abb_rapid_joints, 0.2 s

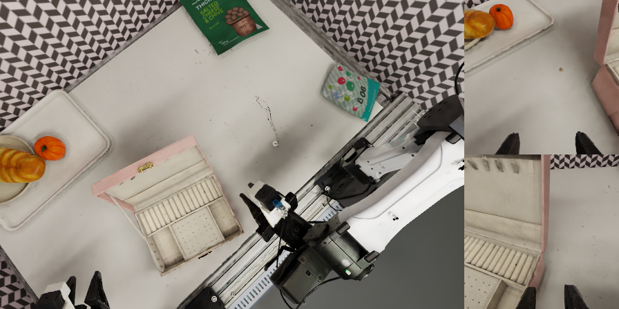R joints 92 85 61 -55 64 84, 142 -28 194, 89 10 -44, 8 -99 -7, 21. L joints 45 60 40 -46 52 67, 243 359 157, 73 -39 -57, -51 -86 -8, 44. Camera 155 17 752, 13 -13 -98, -67 -74 1
T_ROB_R: MoveAbsJ [92.3,84.8,60.6,-55.5,64.2,83.6], vmax, fine, tool0;
T_ROB_R: g_MoveTo 20.6;
T_ROB_L: MoveAbsJ [44.8,60.2,39.9,-46.0,52.1,66.9], vmax, fine, tool0;
T_ROB_L: g_MoveTo 44.4;

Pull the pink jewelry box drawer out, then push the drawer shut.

T_ROB_R: MoveAbsJ [96.9,94.4,71.0,-69.4,63.7,97.3], vmax, fine, tool0;
T_ROB_R: g_MoveTo 20.2;
T_ROB_L: MoveAbsJ [47.4,66.2,47.3,-66.3,52.8,87.3], vmax, fine, tool0;
T_ROB_L: g_MoveTo 44.1;
